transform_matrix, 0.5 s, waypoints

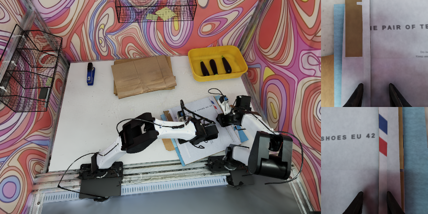R 231 -311 34, 45 19 -88, 28 -96 -6, 35. L 164 -98 33, 49 12 -86, 27 -96 2, 36. Camera -189 39 918, 50 -3 -87, -6 -100 0
right matrix: 0.851 0.277 0.447 0.231 0.214 -0.959 0.186 -0.311 0.480 -0.062 -0.875 0.034; gripper: 0.035
left matrix: 0.829 0.273 0.488 0.164 0.248 -0.962 0.117 -0.098 0.502 0.024 -0.865 0.033; gripper: 0.036

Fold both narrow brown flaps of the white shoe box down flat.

right matrix: 0.856 0.275 0.437 0.228 0.212 -0.959 0.188 -0.310 0.471 -0.068 -0.880 0.062; gripper: 0.036
left matrix: 0.829 0.273 0.487 0.164 0.251 -0.961 0.113 -0.100 0.499 0.028 -0.866 0.061
